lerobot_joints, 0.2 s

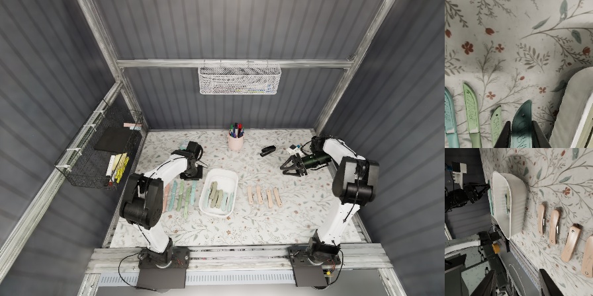R joints -12 113 86 -85 -56 -22, 326 -225 164, -4 86 -51, -4 -51 -86, 39. L joints -18 99 68 -46 -2 -17, 343 204 79, 22 -3 -97, -2 -100 3, 18. Camera -129 68 880, 64 -1 -77, -2 -100 0
{"right_j1.pos": -11.8, "right_j2.pos": 112.7, "right_j3.pos": 85.7, "right_j4.pos": -84.9, "right_j5.pos": -56.1, "right_j6.pos": -22.1, "right_grip.pos": 43, "left_j1.pos": -17.7, "left_j2.pos": 98.9, "left_j3.pos": 68.1, "left_j4.pos": -45.7, "left_j5.pos": -2.3, "left_j6.pos": -16.5, "left_grip.pos": 20}

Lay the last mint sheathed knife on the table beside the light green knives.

{"right_j1.pos": -11.8, "right_j2.pos": 112.7, "right_j3.pos": 85.7, "right_j4.pos": -84.9, "right_j5.pos": -56.1, "right_j6.pos": -22.1, "right_grip.pos": 44, "left_j1.pos": -16.2, "left_j2.pos": 102.8, "left_j3.pos": 63.7, "left_j4.pos": -37.4, "left_j5.pos": -2.4, "left_j6.pos": -15.3, "left_grip.pos": 0}
